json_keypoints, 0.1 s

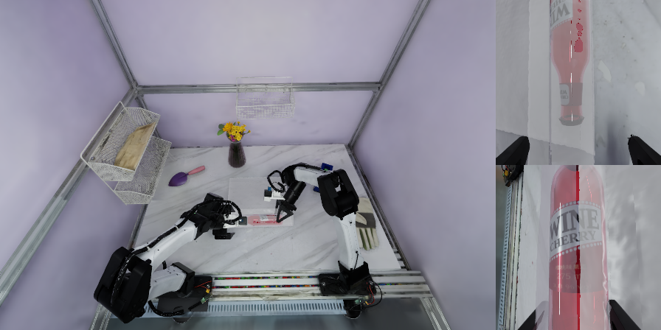R 262 -72 35, -57 52 -64, 75 1 -66, 51. L 225 131 74, 32 -48 -82, -93 1 -38, 86. Camera -146 61 888, 65 0 -76, -2 -100 -1
{"right": {"points": [330.3, -134.2, 111.9, 235.5, -72.3, 58.6, 289.3, -71.4, 11.6]}, "left": {"points": [186.5, 188.9, 171.9, 176.2, 131.9, 54.3, 274.3, 130.4, 94.0]}}

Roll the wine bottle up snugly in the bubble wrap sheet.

{"right": {"points": [327.3, -132.4, 107.9, 233.4, -70.9, 55.9, 276.5, -70.5, 13.6]}, "left": {"points": [184.8, 185.1, 166.1, 177.6, 122.1, 51.3, 274.5, 122.7, 93.6]}}
